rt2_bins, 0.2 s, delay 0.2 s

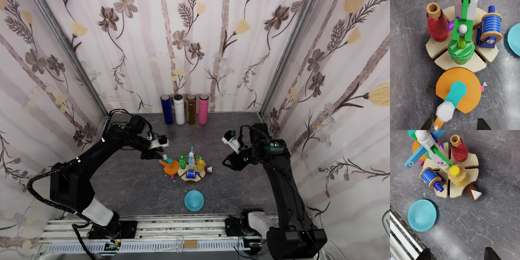R 210 -210 248, 28 53 -80, 65 -72 -24, 46. L 294 100 173, 2 -64 -77, -100 -2 -1, 37. Camera -141 -59 877, 64 -1 -77, -2 -100 0

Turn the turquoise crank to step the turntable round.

0 128 128 128 128 128 128 139 128 128 128 128 128 128 158
